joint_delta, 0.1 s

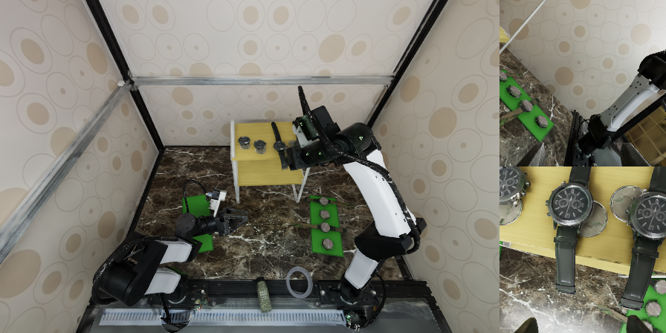R joints 37 102 137 -90 10 18, 323 -103 379, 54 21 -82, 28 -96 -6, 63. L joints -23 77 9 85 56 -59, 197 68 225, 18 -97 15, -69 -1 72, 55. Camera -119 53 876, 64 0 -77, 0 -100 1

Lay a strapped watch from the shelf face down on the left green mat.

R485569612524492386501 L500500500500500500501
